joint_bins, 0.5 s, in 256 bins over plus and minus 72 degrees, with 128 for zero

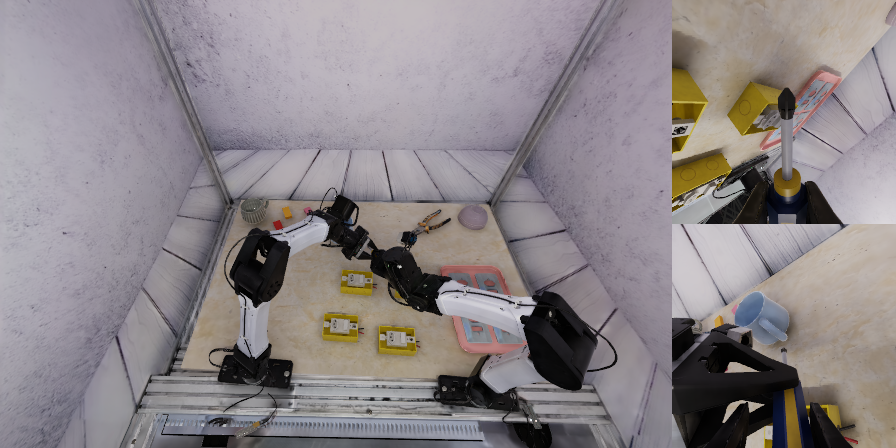R joints 51 84 46 3 24 56, 317 -32 169, 81 32 -48, -1 -83 -56, 39. L joints -29 111 83 -31 45 -78, 343 -16 144, -2 -79 -61, 59 -50 63, 22. Camera -186 57 890, 65 6 -76, 9 -100 0

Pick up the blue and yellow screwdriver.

128 128 128 128 128 128 113 128 126 125 129 127 112 22
